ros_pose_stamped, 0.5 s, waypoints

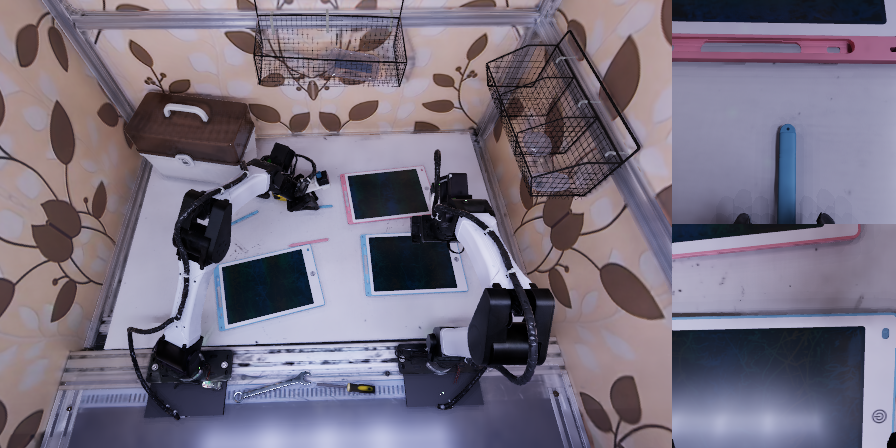R 298 -316 111, 32 -1 -95, -1 -100 1, 92. L 455 1 25, 4 -63 -78, -100 -9 3, 27. Camera -117 -44 930, 48 -2 -88, -3 -100 0
right_pose: {position: {x: 0.2977, y: -0.3162, z: 0.1107}, orientation: {x: 0.986, y: -0.005, z: 0.164, w: 0.004}}
right_gripper: {position: 0.0922}
left_pose: {position: {x: 0.4545, y: 0.0009, z: 0.0248}, orientation: {x: 0.700, y: -0.632, z: 0.237, w: 0.233}}
left_gripper: {position: 0.0271}

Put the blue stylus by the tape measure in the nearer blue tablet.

right_pose: {position: {x: 0.2975, y: -0.3163, z: 0.1105}, orientation: {x: 0.986, y: -0.005, z: 0.164, w: 0.004}}
left_pose: {position: {x: 0.4512, y: 0.0015, z: 0.0057}, orientation: {x: 0.699, y: -0.637, z: 0.230, w: 0.230}}
left_gripper: {position: 0.0266}
